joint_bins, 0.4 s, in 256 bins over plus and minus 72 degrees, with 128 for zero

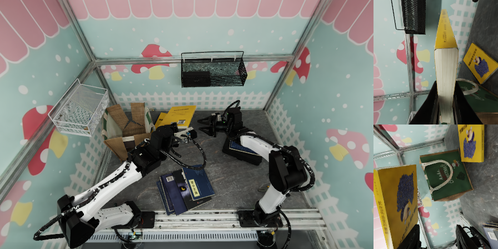R joints 19 100 68 12 -52 86, 403 -29 241, 30 93 -23, -27 -15 -95, 44. L joints -45 66 61 -13 -29 68, 325 100 331, 93 -23 -29, -33 -17 -93, 13. Camera -129 47 890, 64 0 -77, -1 -100 0

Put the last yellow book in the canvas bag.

137 159 152 131 149 119 121 144 133 166 85 133 115 0
